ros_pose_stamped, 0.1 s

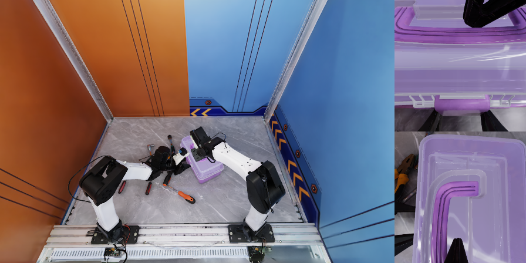R 356 -77 134, 47 18 -87, 46 -89 6, 0. L 338 -8 61, 38 -77 -51, -89 -45 1, 46. Camera -131 -65 883, 65 0 -76, -1 -100 0
right_pose: {position: {x: 0.3564, y: -0.0770, z: 0.1337}, orientation: {x: -0.937, y: -0.234, z: -0.256, w: 0.033}}
right_gripper: {position: 0.0000}
left_pose: {position: {x: 0.3378, y: -0.0080, z: 0.0605}, orientation: {x: 0.741, y: -0.454, z: 0.419, w: 0.264}}
left_gripper: {position: 0.0457}

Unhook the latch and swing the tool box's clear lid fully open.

right_pose: {position: {x: 0.3499, y: -0.0806, z: 0.1199}, orientation: {x: -0.943, y: -0.237, z: -0.233, w: 0.027}}
left_pose: {position: {x: 0.3321, y: -0.0001, z: 0.0637}, orientation: {x: 0.769, y: -0.465, z: 0.372, w: 0.234}}
left_gripper: {position: 0.0344}
